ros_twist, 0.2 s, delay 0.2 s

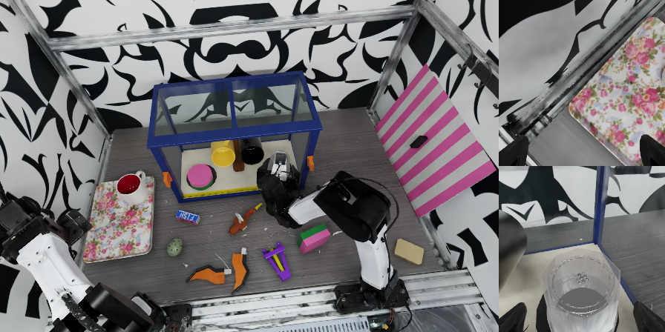R 426 -105 87, 94 -22 -26, -23 -97 0, 94. L 207 516 180, 35 35 -87, 71 -70 0, 94. Camera -93 30 889, 56 -4 -83, -10 -99 -3

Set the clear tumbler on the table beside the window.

right_twist: {linear: {x: 0.022, y: -0.005, z: -0.007}, angular: {x: 0.00, y: 0.01, z: 0.02}}
right_gripper: {position: 0.095}
left_twist: {linear: {x: -0.006, y: 0.004, z: 0.002}, angular: {x: 0.01, y: 0.01, z: 0.03}}
left_gripper: {position: 0.095}
